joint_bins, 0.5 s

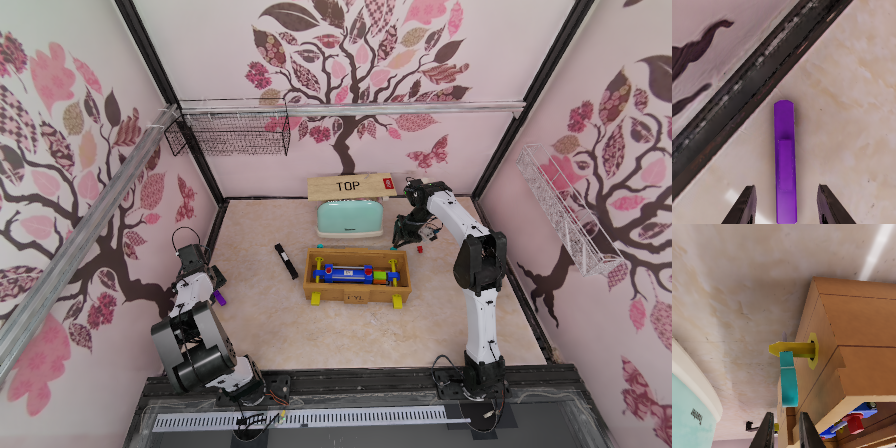R joints 13 129 120 -81 -23 100, 413 -144 117, -8 39 -92, -100 -7 6, 17. L joints 29 83 49 -26 -6 -11, 292 486 80, 38 32 -87, 66 -75 1, 37. Camera -128 71 888, 64 -1 -77, -2 -100 -1

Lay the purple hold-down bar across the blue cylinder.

128 128 128 128 128 128 44 126 139 115 151 125 123 105
